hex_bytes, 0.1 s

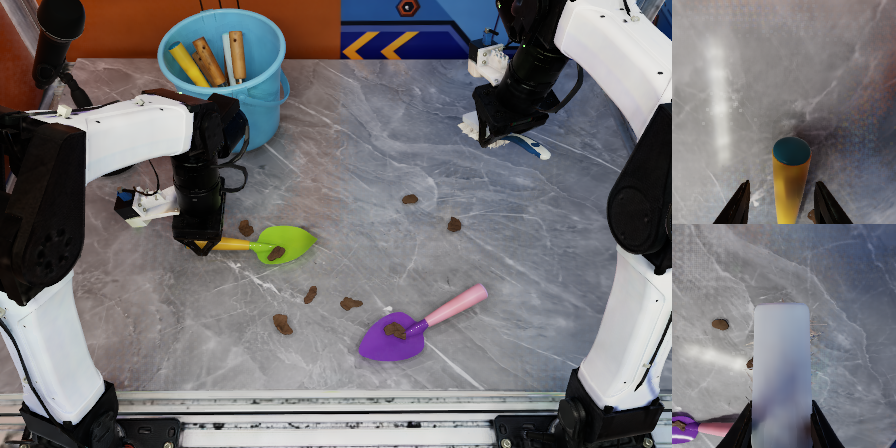R 239 560 523, -4 99 14, 94 -1 33, 32. L -207 677 417, -14 99 -6, -6 6 100, 44. Camera 720, 0 84 55, 100 0 0

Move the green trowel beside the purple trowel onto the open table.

800800800800800800FFF8128297DC8917157E2646
